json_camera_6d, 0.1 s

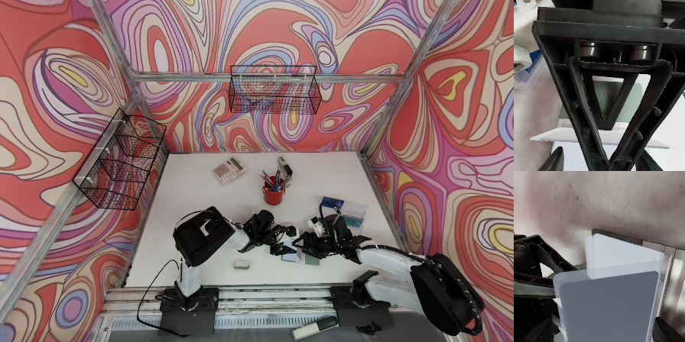R 170 305 839, -76 30 58, 63 57 53, 71. L 146 295 840, 90 33 29, -7 75 -65, 50. Camera 888, 1 -63 -77
{"right": {"position": [0.170, 0.305, 0.839], "rotation": [0.173, -0.770, 0.615, 0.630, 0.566, 0.532], "gripper": 0.071}, "left": {"position": [0.146, 0.295, 0.840], "rotation": [0.435, -0.565, -0.701, -0.072, 0.755, -0.652], "gripper": 0.050}}

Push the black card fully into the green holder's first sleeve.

{"right": {"position": [0.169, 0.303, 0.837], "rotation": [0.182, -0.762, 0.621, 0.626, 0.577, 0.525], "gripper": 0.072}, "left": {"position": [0.145, 0.298, 0.840], "rotation": [0.439, -0.564, -0.700, -0.072, 0.754, -0.653], "gripper": 0.050}}
